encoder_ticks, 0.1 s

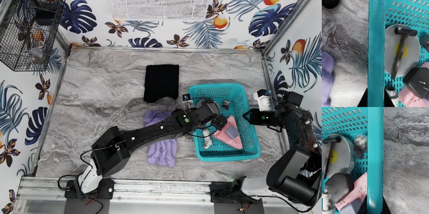R joints -27 92 61 -47 -31 -24, 320 -371 87, 39 37 -84, 8 -92 -37, 13. L joints -61 125 102 -39 -16 -67, 300 -137 82, 46 -27 -85, 10 -93 34, 13. Camera 1 -1 871, 41 2 -91, 3 -100 -1
1741,3091,2740,1516,1697,1772,13,1349,3468,3209,1606,1869,1282,13

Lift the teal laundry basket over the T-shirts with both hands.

1742,3071,2786,1451,1697,1774,9,1350,3457,3262,1543,1869,1282,9
